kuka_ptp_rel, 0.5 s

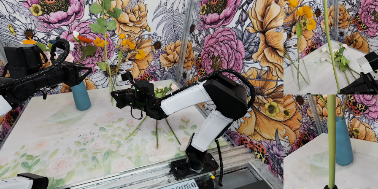R joints 46 79 35 39 4 13, 304 -5 239, 74 67 -7, 64 -73 -23, 4. L joints -27 57 63 -16 23 3, 269 91 392, 63 -76 -16, -77 -64 1, 45. Camera -284 7 633, 80 -20 -57, -25 -97 0

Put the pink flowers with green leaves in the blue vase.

R: PTP_REL {A1 -0.52, A2 2.41, A3 0.92, A4 0.69, A5 -0.53, A6 -0.17}
R: GRIP(0.0)
L: PTP_REL {A1 0.00, A2 0.00, A3 0.00, A4 0.07, A5 0.00, A6 0.00}
L: GRIP(45.6)
